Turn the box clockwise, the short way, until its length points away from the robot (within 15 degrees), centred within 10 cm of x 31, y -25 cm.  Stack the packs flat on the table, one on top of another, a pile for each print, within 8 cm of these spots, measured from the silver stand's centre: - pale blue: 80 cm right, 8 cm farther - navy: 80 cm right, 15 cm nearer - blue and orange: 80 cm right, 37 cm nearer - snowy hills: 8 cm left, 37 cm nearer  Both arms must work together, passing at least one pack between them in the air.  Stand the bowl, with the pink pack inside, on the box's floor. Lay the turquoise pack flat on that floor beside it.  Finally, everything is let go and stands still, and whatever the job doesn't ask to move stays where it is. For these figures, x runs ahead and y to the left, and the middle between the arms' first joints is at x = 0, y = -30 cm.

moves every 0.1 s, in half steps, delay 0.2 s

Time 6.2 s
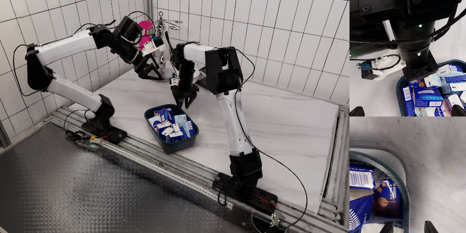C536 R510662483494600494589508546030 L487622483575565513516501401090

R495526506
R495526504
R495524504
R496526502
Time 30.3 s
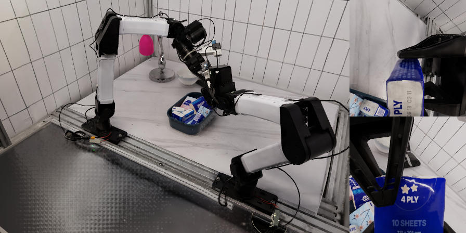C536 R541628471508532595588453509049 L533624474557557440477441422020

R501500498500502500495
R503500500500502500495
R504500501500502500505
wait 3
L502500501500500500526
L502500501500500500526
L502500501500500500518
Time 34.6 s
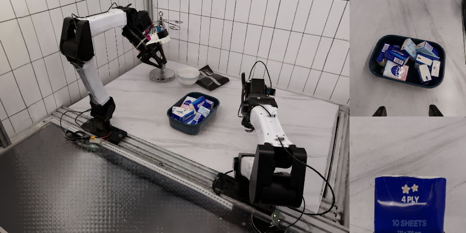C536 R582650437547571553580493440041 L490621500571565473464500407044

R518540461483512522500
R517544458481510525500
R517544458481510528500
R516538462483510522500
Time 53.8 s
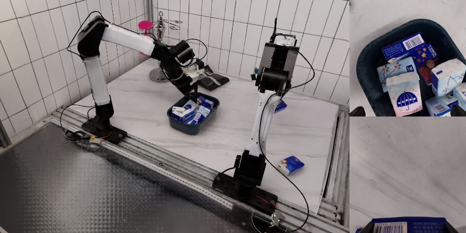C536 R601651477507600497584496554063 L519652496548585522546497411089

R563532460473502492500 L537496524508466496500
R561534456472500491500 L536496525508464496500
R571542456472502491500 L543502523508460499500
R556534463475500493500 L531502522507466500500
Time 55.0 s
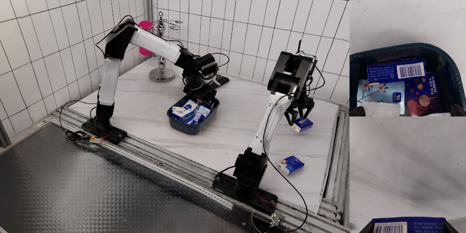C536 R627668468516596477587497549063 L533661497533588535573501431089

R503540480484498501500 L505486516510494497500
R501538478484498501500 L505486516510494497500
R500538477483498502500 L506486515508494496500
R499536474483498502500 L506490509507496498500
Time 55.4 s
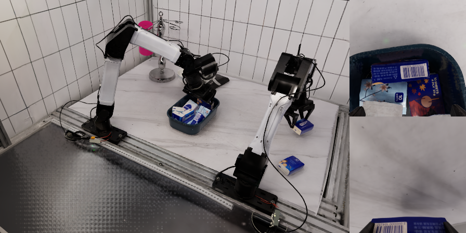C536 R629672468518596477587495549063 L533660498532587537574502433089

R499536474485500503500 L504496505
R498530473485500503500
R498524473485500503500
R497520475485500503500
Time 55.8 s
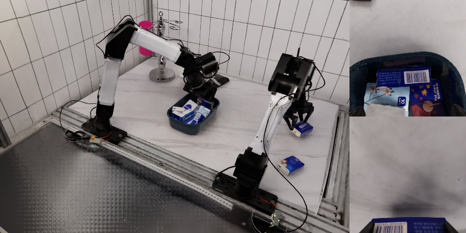C536 R629675468518596477587495550063 L533659499532585541576503435089

R497520475485500503500
R495520474485498503500
R495518474485498503500
R495516476486500502500
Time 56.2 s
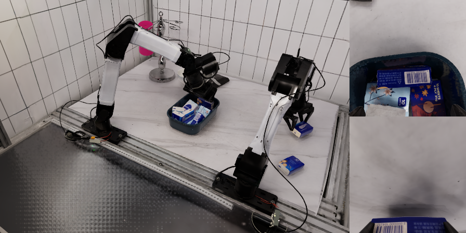C536 R629675468519596477587495550063 L533659499532585541576503435089

R497508480489500501500
R497502485493500502500
R497498490
R496496495
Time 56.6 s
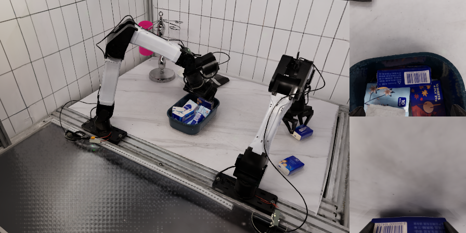C536 R629678466518594472587498550063 L533659499532585541576503435089

R498496499
hold
hold
hold
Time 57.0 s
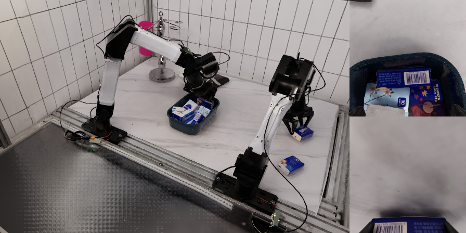C536 R629678465517594471587500550063 L533659499532585541576503435089

R500498503
hold
R499498504
R500498503
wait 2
R500498503501500498527 L502504507491498506500
R500498503501500498527 L505506514483496512500
R498472506501500498517 L503512520478492519500
R497446510 L492518524473490525500
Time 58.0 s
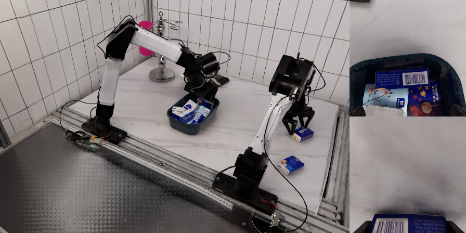C536 R629678465517594470587500550080 L535658499532586540576502435089

R495426514 L483536519477492523500
R495420514 L480544510484496518500
R488430509 L476548502489498514500
R485446503 L483538499493500510500
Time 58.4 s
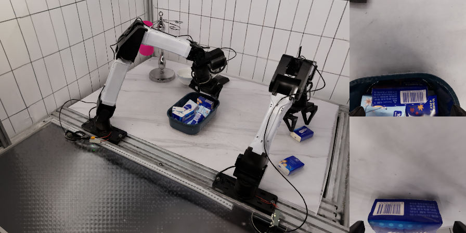C536 R630672466518594471587499550088 L538660504525591533578501438089

R487464500 L488536503495500506500
R490480497 L490538507496500505500
R493488500 L488540509498498506500
R495490504 L488540509497500508500
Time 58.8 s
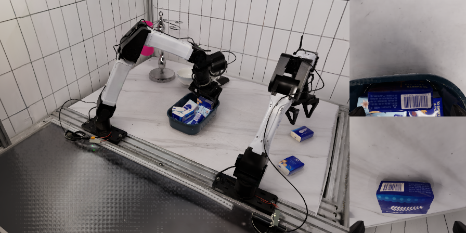C536 R629665467518594471586499551088 L538663504523592531578501438089

R496490505 L487536507498500506500
R498490506 L487534507498500506500
R498490506 L488532509
R498492506 L488530506498500506500
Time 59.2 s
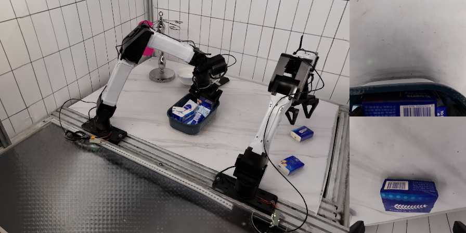C536 R628665466517594470586501551088 L539667505522592531579502438089

R499494504 L486526505498500506500
R500496503 L486520505
L488518503
L486518502
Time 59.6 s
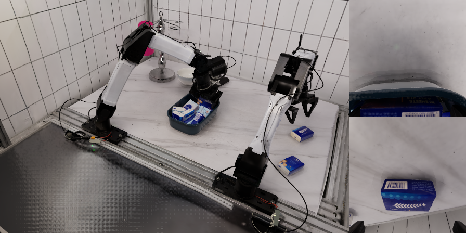C536 R628664467518594471587499550088 L539669506522593531579502439089

L487516500
L490512500
L494506501
hold
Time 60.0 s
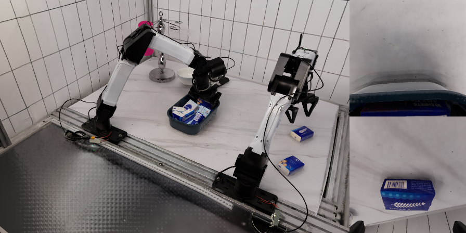C536 R628663467518594471587499550088 L538671506521593531579502439089

hold
hold
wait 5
L498500499500500500468
L498500499500500500468
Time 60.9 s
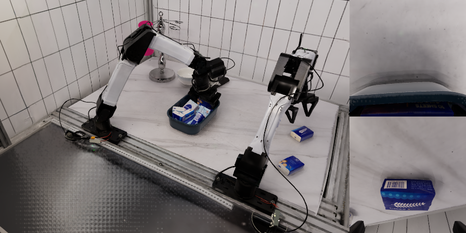C536 R628663467518594471587499550088 L537671506521593530579503438089

L498498499500500500483
L498498499500500500494
L500498500500500500494
L500498500500500500494
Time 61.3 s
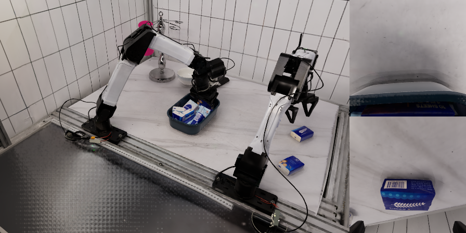C536 R628663467518594471587499550088 L537671506520593530579503438064

L500498500500500500504
hold
L502476501
L502454501
L503418500
L504384501
L503368500
L497362498
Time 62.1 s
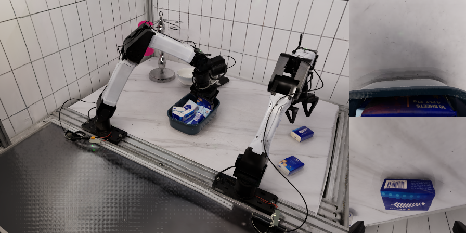C536 R628663467518594471587499550088 L537667506519594530579504438064

L491398496
L486432495
L485462493
L494470495
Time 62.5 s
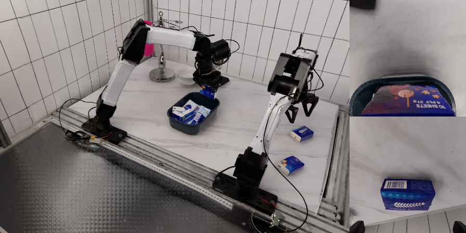C536 R628663467518594471587499550088 L539652507520593530579503439064

L501466498500502493500
L504466498502502491500
L506466499502500491500
L507470500502500491500
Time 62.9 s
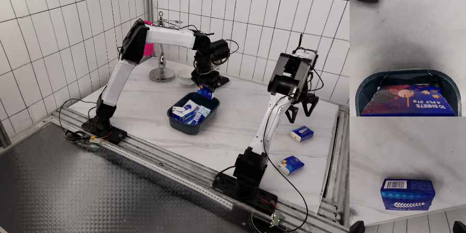C536 R628663467518594471587499550088 L537652506517594529579505438064

L506480502502500494500
L503494500
hold
L500506500
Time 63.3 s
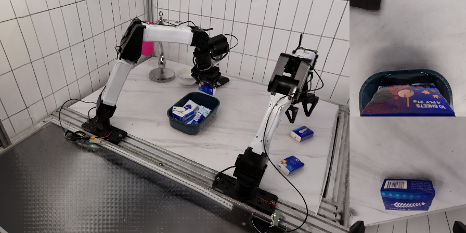C536 R628663467518594471587499550088 L538647507521593530579502438064

L499504502
L500506500
L498506499
L500504500
L499504502
L499504502
L500504500
R481494505505506506487 L500502490501510496500
R459486511511512511487 L501498483502518491500
R433476519518520519492 L501494473504528485500
R412464526523526523500 L510480464507536478500
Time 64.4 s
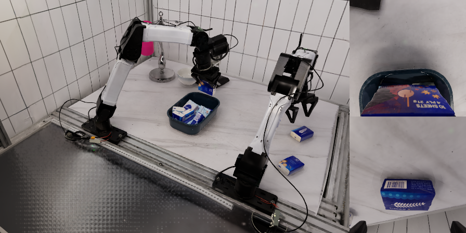C536 R628663467517594471587499549080 L537648506521593530578503437064

R419460521523524520500 L517474468505534476500
R411456518523526523500 L523474467507536475500
R408458515522528527500 L524478468507538475500
R417466512519526525500 L520486470506534479500
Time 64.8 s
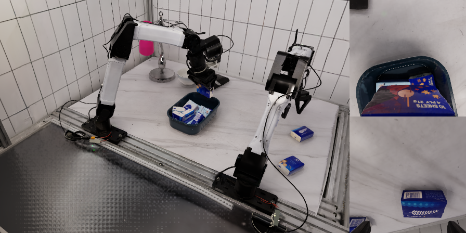C536 R619660471508597479591502541076 L535647502530591528568500427064

R411466515519526527500 L521480466505536476500
R403464514520528530500 L525476464506540472500
R415464513518526529500 L520480467505536476500
R411460515518526529500 L522476464505538474500
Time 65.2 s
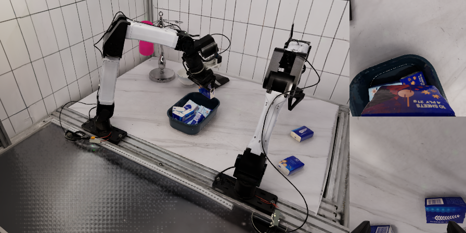C536 R608656473495599487595509531076 L535646497541588524556496417064

R405458515518528532500 L524474463506540472500
R413464512515526529500 L520480465505536474500
R409460513516526532500 L522476461505538474500
R406458514516528535500 L524472458506540472500
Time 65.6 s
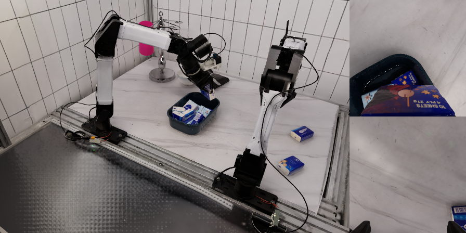C536 R597652474482598494596518521076 L535645493552584518541494409064

R417462512513524533500 L521474463505536474500
R413458512513526535500 L520474460506540472500
R407456512514526538500 L520472457506542469500
R418462508512524534500 L519474462505536474500
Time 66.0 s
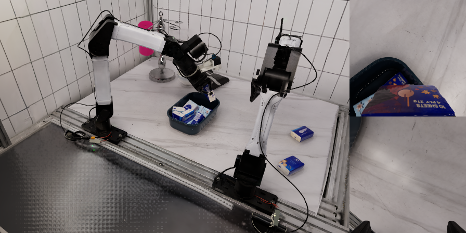C536 R585648475469595501595531511076 L536643488561579511526493404063

R414456510512524537500 L519472459506540472500
R411454510512526540500 L521468456506542469500
R424460507510520536500 L518472461505538474500
R419456504510520540500 L516470457505540471500
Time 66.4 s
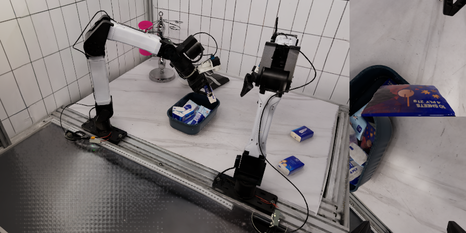C536 R575644475456590507590544501076 L536642484568573502509494401063

R416452504508522542500 L517468455506542469500
R428458502508518536500 L512472461505536474500
R430456502508516536500 L512470464504534475500
R438458503506516535500 L513472467503530477500
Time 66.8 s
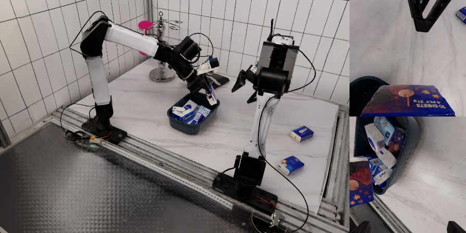C536 R564640474443581512581558493076 L537641479573567491492496400063

R438462498504514534500 L509474469503528477500
R446464499505512529500 L508478473503526480500
R453464502507510528500 L507480480501520483500
R460468502507510523500 L508480486501514486500
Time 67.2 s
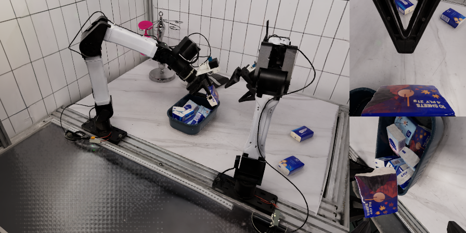C536 R556636473434574515572568487076 L538639475576563483480498402063

R465472503506508522500 L507482490500510487500
R467474500507506520500 L505484494499506489500
R469472501508504519500 L505484494499506489500
R468474498507504518500 L505486494500506490500
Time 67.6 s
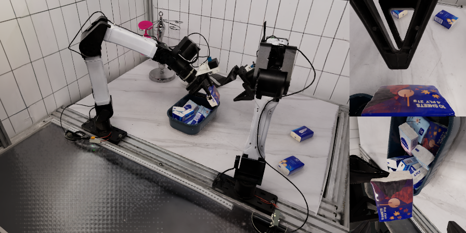C536 R552634472429568517566573483076 L538639473576561480475499403063

R470474500508504516500 L505488496499504492500
R474476501507504513500 L504490498499502494500
R480480503509502512500 L503494500
R485482503508502509500
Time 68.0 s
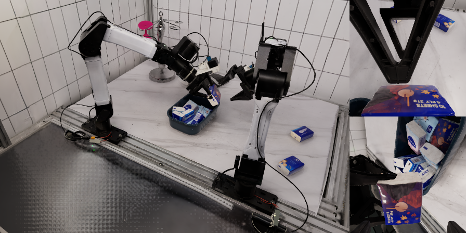C536 R550633471426565518562576481076 L539637473578558478473500404063

R486484502508500509500
R486484502508500509500
R486484502508500509500
R489486501507500508500
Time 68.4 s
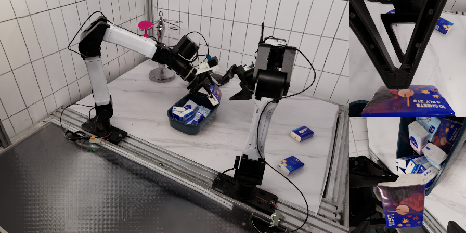C536 R549632472425564519561577481076 L539637473579557477472500404063

R493490502505500504500
R497496500
R500500500
hold
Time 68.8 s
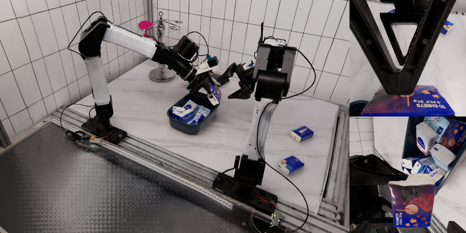C536 R547630472423561521558580484076 L539637473579557477472500404063

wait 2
R496508499503504500500
R490516500507506500500
R480524503510508500500
R477522513511508499500
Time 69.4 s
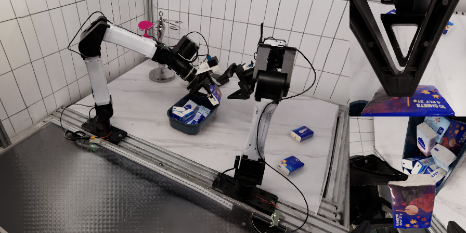C536 R547631471423560522558580483076 L539637473579557477472500404063

R480520520511506499500
R489512521510506500500
R491510521508506499500
R491508518506504499500
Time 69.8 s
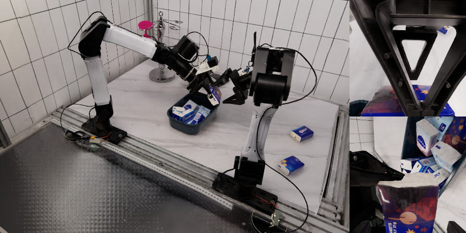C536 R543635470424559526557580484076 L539637473579558477472500404063

R489508517
R489508517
R489512514
R490510513
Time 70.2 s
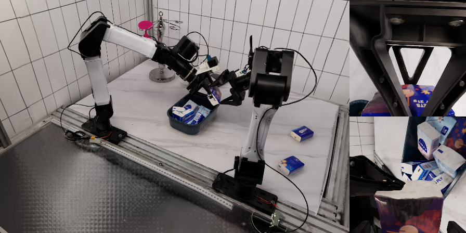C536 R541637472424559527557581484076 L539637473579558477472500404063

R497508510
R503502510
R504500508
R504502505
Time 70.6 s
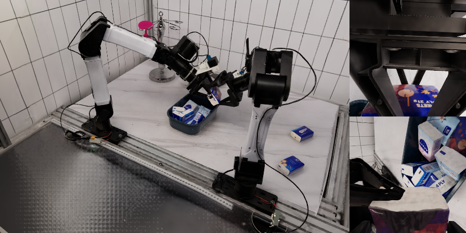C536 R539638472424558527556581484076 L539637473579558477472500404063

R504502505
R504502505
R503502502
hold
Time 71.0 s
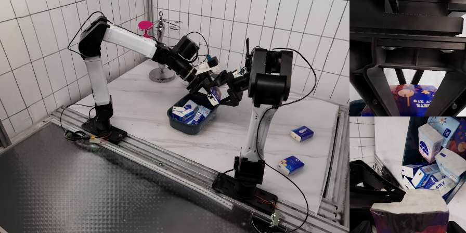C536 R539638473424558528556581485076 L539637473579558477473500404063

hold
hold
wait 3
R503502500498500499460
R502502501500500500460
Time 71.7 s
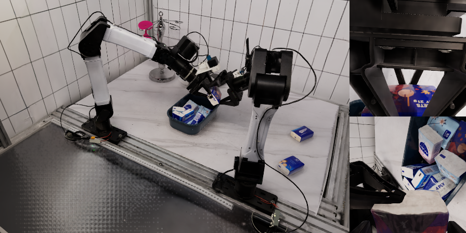C536 R539638473424558528557581485076 L539637473579558478473500404064

R500500500500500500477
R500500500500500500493
R500500500500500500493
R500500500500500500493
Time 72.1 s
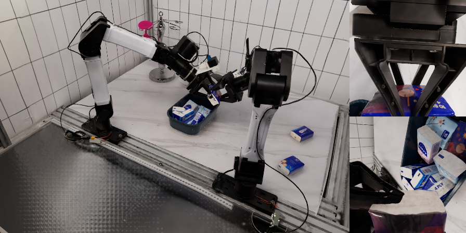C536 R539638473424559528557581485042 L539637473579558478473500404064

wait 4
L500500500500500500526
L500500500500500500526
L500500500500500500516
hold
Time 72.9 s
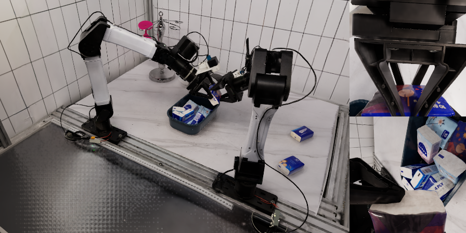C536 R539638473424559528557581485042 L539637473579558478473500404088

hold
R500500500500500500504
L479486504
R500500500500500500490 L459472511
L437470513498490506500
R500500500500500500504 L422476506496482512500
